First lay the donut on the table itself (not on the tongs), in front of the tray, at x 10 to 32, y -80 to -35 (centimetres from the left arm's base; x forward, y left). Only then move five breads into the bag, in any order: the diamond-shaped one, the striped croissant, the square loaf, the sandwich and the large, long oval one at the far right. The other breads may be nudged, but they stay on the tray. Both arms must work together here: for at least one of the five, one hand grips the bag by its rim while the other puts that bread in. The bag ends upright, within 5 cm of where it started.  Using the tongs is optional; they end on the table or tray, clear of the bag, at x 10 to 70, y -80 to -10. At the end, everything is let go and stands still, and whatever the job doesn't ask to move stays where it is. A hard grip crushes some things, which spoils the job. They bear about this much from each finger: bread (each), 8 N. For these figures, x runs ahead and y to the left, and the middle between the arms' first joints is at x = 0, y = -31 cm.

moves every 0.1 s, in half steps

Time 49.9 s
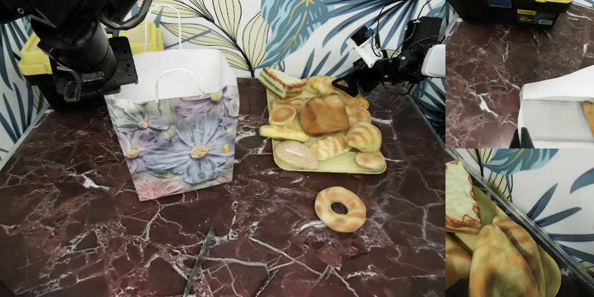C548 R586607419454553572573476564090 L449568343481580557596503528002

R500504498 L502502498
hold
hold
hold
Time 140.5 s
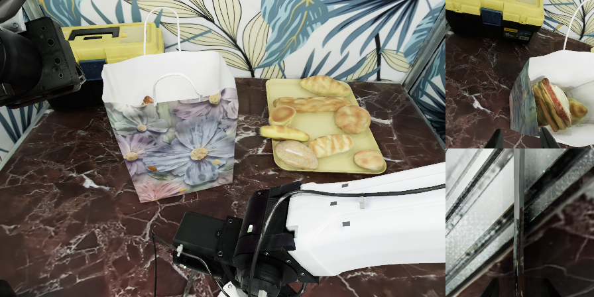C548 R512630277501600497432503573035 L446553326500566575597482516035

hold
hold
hold
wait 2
R500500500500500500494
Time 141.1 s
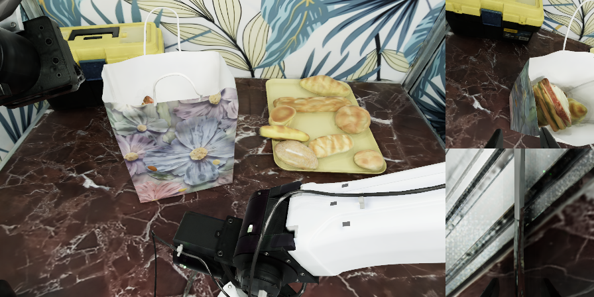C548 R512630277501600497432503573034 L446553326500566575597482516035

R500500500500500500494
R500500500500500500488
R500500500500500500488
R500500500500500500488
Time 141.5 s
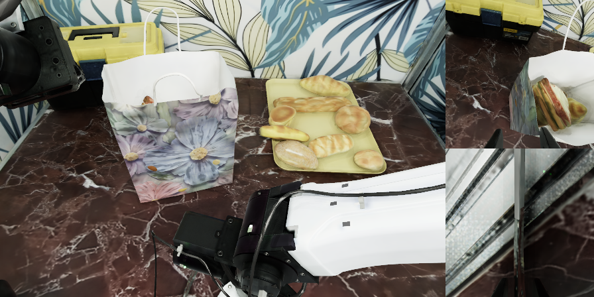C548 R512630277501600497432503573019 L446553326500566575597482516035

R500500500500500500489
R500500500500500500491
R500500500500500500493
R500500500500500500495
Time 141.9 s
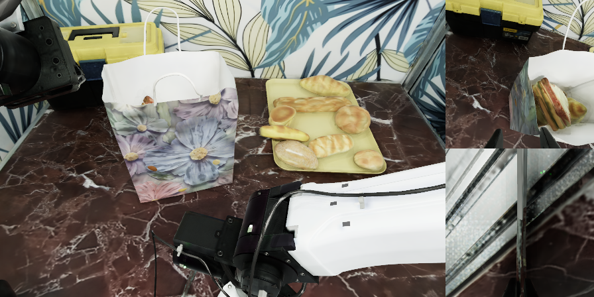C548 R512630277501600497432502573005 L446553326501566575597482516035

R500500500500500500495
hold
R510502498
R514488499500504496504
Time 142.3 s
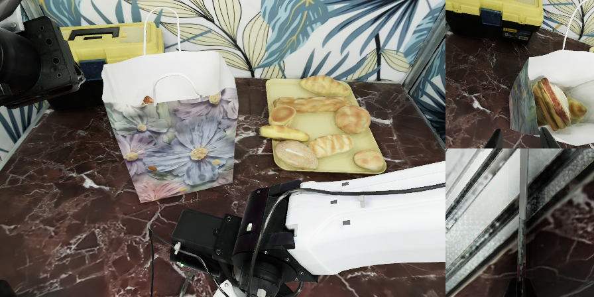C548 R510629277499600498432501573004 L446553326501566575597482516035

R516474501500506496500
R525466519498526496500
R532462539500544496500
R537468556500566498500
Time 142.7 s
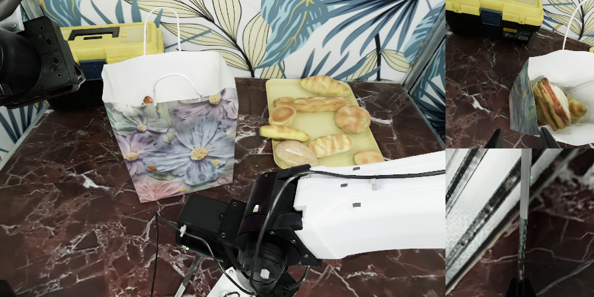C548 R513626281499600498441501580003 L446553326501566575597482516035

R543478562500576498500
R545492560498578498500
R541500556498576498500
R532510541500562498500
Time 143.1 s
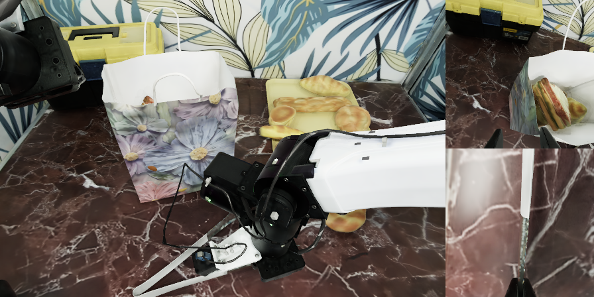C548 R519625291499600498470502595003 L446553326501566575597482516035

R523520527500548500500
R515528511498530500500
R510534502498518498500
R512530495496512496500
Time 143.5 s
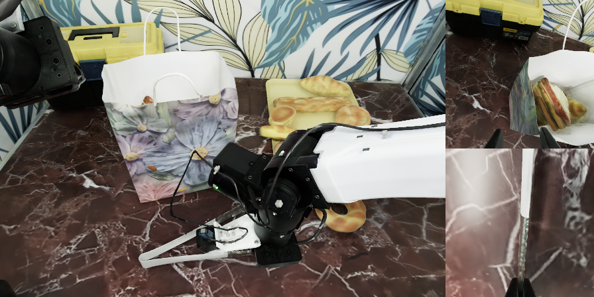C548 R519627296496600501487499599003 L446553326501566575597482516035

R516526489494508494500
R519522483492508492500
R521522483492506492500
R521522481492506492500
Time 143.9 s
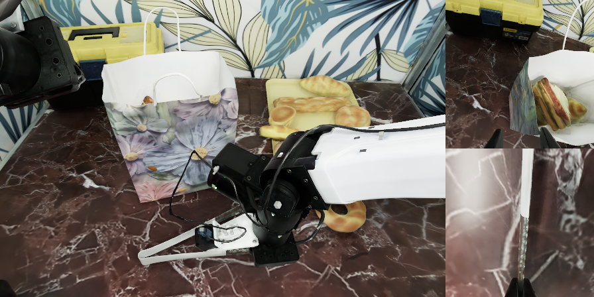C548 R519627297495600502488498599003 L446553326501566575597482516035

R521520481492506492500
R521518483492506492500
R521516483492506492500
R521516483492506492500
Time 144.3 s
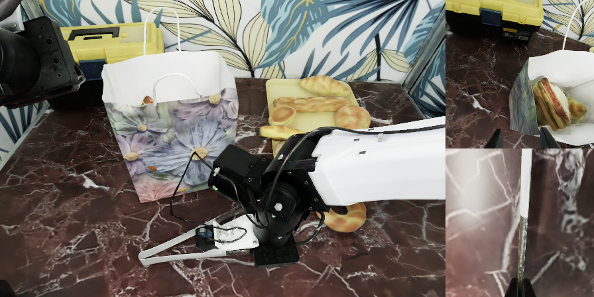C548 R519628297495600502488497599003 L446553326501566575597482516035

R516512489492504490532
R510508498492504490532
R506502504494504494520
R492488510
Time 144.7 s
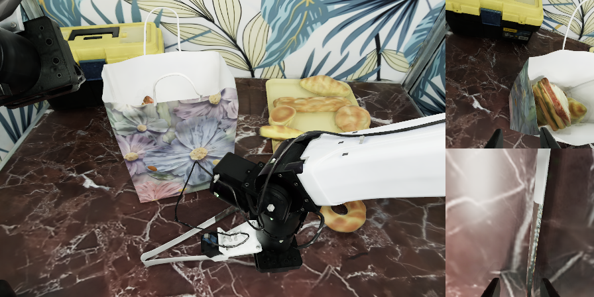C548 R523631295502600496490504599034 L446553326501566575597482516035

R485468515509502512500
R483454513513500515500
R483434515517500523500
R485418513521500529500
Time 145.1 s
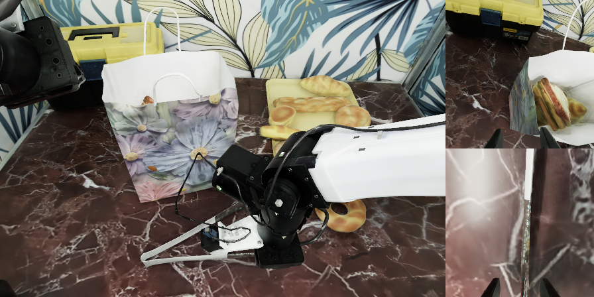C548 R521626296496600499491500600034 L446553326501566575597482516035

R492400510526502535500
R500390508528502539500
R506390508530504541500
R506394508530504541500
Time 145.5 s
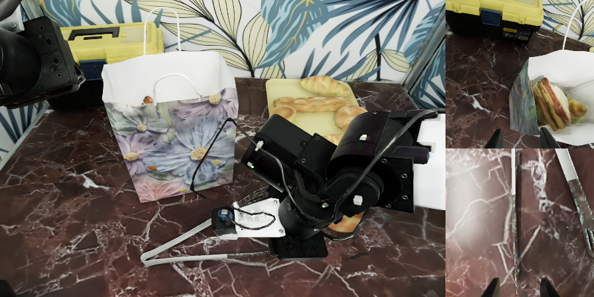C548 R521612297480597510492488599034 L446553326501566575597482516035

R506418508523504531500
R502438508519502523500
R496464510513502515500
R496478508508502510500
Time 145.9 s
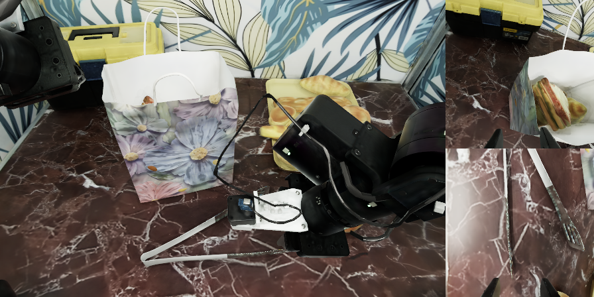C548 R522603297469593518495479598034 L446553326501566575597482516035

R494482508508502508500
R492482508508502508500
R492482510508502508500
R492482510508502508500
R492482510508502508500
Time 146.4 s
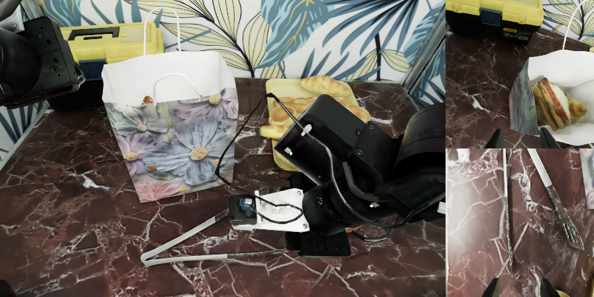C548 R522602297468593519496479598034 L446553326501566575597482516035

R492484510506502508500
R494490510506502506500
R494494508
R496498506
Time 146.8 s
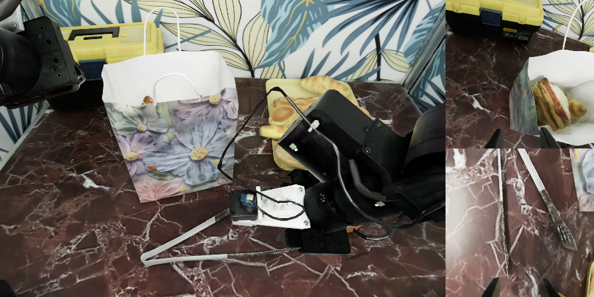C548 R521601298466592521497477597034 L446553326501566575597482516035

hold
hold
hold
hold
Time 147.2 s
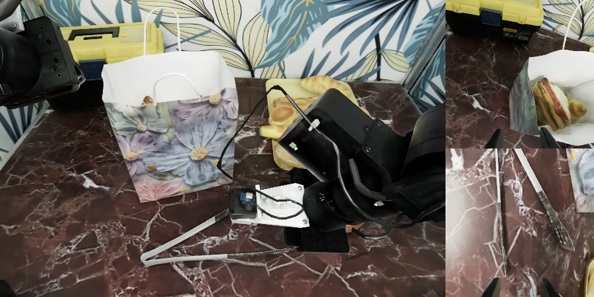C548 R521600298465591522497476597034 L446553326501566575597482516035

hold
hold
hold
hold
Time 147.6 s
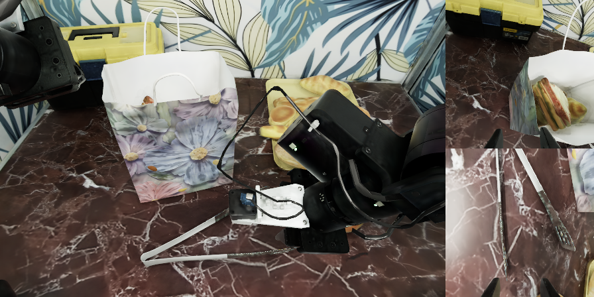C548 R521600298465591522497476597034 L446553326501566575597482516035

hold
hold
hold
hold
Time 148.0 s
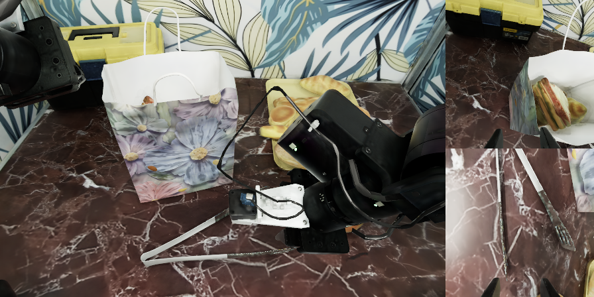C548 R521600298465591522497476597034 L446553326501566575597482516035

hold
hold
hold
hold
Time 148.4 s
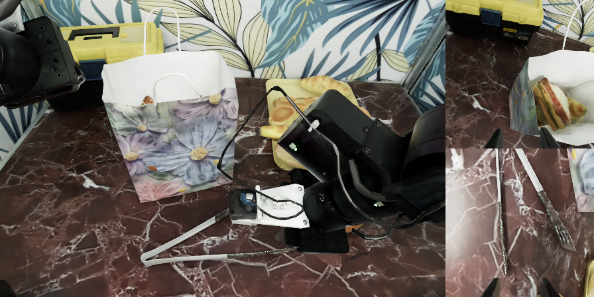C548 R521600298465591522497476597034 L446553326501566575597482516035

done
